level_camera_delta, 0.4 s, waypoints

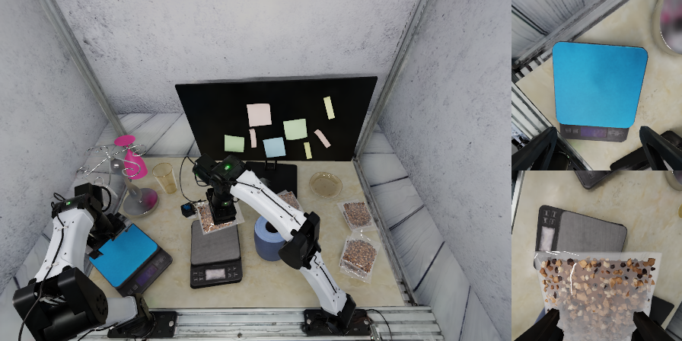R -129 668 403, -25 97 6, -35 -15 92, 59. L -481 733 343, -17 98 10, 52 0 85, 87. Camera 882, -1 75 66, 100 1 0

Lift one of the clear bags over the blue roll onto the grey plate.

R454591505502432493460
